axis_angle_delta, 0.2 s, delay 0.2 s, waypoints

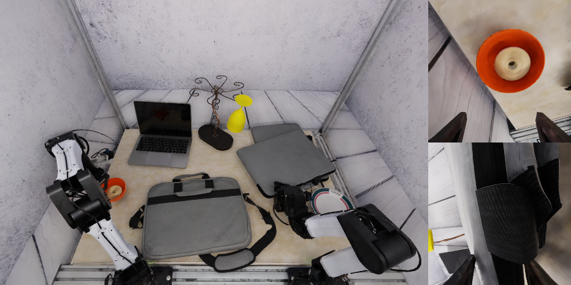R 329 -217 54, 86 10 -50, -50 -7 -86, 52. L 304 528 139, -1 1 -100, -43 -90 -1, 75. Camera -128 63 876, 66 0 -75, 0 -100 1

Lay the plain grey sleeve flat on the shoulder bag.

right position: 0.3 0.1 -0.3; rotation: 0.40 0.74 0.55 0.9; gripper: 1.1
left position: -0.1 0.1 0.0; rotation: -0.72 -0.40 0.57 0.3; gripper: 7.6
